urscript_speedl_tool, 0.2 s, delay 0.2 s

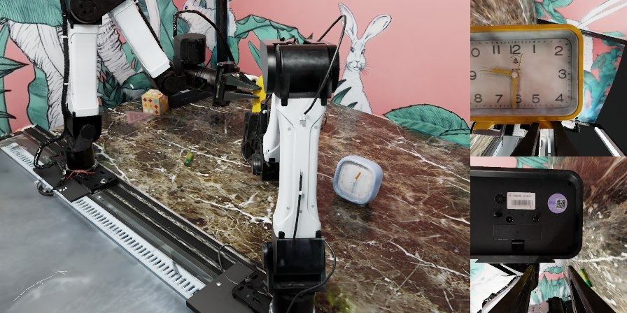R 36 470 922, -24 16 96, -11 98 -19, 48. L 44 403 960, 87 3 -50, 14 -97 18, 16. Camera 579, 0 51 86, 100 0 0

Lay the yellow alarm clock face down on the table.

speedl(in_tool([0.020, -0.005, 0.017, 0.00, -0.02, -0.01]), a=5) # right
rq_move(127) # right
speedl(in_tool([0.000, 0.000, 0.000, 0.00, 0.00, 0.00]), a=5) # left
rq_move(255) # left
